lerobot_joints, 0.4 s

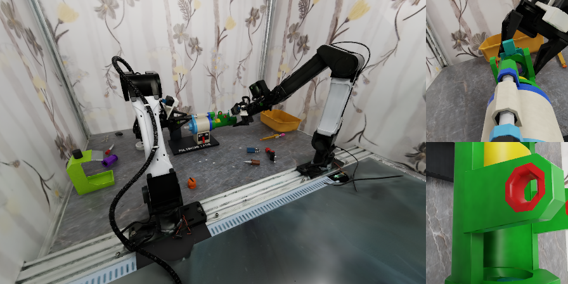R joints 18 91 44 10 -18 -77, 387 -121 107, 63 53 -57, 67 0 74, 69. L joints -1 123 57 71 84 13, 401 126 149, 6 -100 -1, -95 -5 -32, 35. Camera -328 326 430, 80 -37 -48, -42 -91 0
{"right_j1.pos": 17.9, "right_j2.pos": 90.6, "right_j3.pos": 44.4, "right_j4.pos": 9.9, "right_j5.pos": -18.1, "right_j6.pos": -77.1, "right_grip.pos": 72, "left_j1.pos": -1.1, "left_j2.pos": 122.7, "left_j3.pos": 57.4, "left_j4.pos": 71.0, "left_j5.pos": 84.0, "left_j6.pos": 13.0, "left_grip.pos": 37}

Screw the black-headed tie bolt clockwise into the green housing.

{"right_j1.pos": 17.5, "right_j2.pos": 89.9, "right_j3.pos": 44.4, "right_j4.pos": 9.4, "right_j5.pos": -18.1, "right_j6.pos": -77.6, "right_grip.pos": 73, "left_j1.pos": -1.9, "left_j2.pos": 122.9, "left_j3.pos": 57.2, "left_j4.pos": 70.4, "left_j5.pos": 83.9, "left_j6.pos": 13.5, "left_grip.pos": 38}
